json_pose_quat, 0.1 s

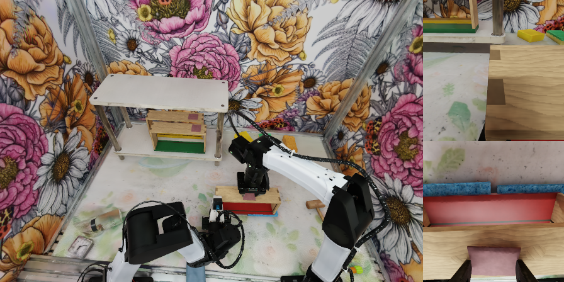R 264 -115 129, 0 -4 -100, -5 -100 4, 43. L 263 2 52, 98 -2 -18, -2 -100 -1, 7. Camera -113 50 790, 69 -3 -72, -1 -100 4
{"right": {"position": [0.264, -0.115, 0.129], "rotation": [0.022, 0.999, -0.023, 0.000], "gripper": 0.043}, "left": {"position": [0.263, 0.002, 0.052], "rotation": [0.004, 0.769, -0.012, 0.640], "gripper": 0.007}}

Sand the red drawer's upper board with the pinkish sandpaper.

{"right": {"position": [0.254, -0.154, 0.116], "rotation": [0.060, 0.998, -0.019, -0.029], "gripper": 0.032}, "left": {"position": [0.258, 0.011, 0.024], "rotation": [-0.045, 0.784, -0.076, 0.615], "gripper": 0.000}}
